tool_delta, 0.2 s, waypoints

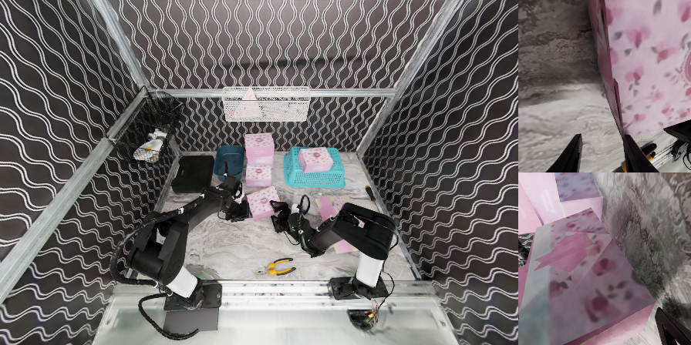R 63 741 375, -56 32 77, 9 94 -33, 92. L -55 730 337, 45 89 8, 89 -45 5, 41. Camera 799, 0 78 63, 100 0 0

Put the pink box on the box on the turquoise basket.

R503498511500500498501 L506503502500502501499
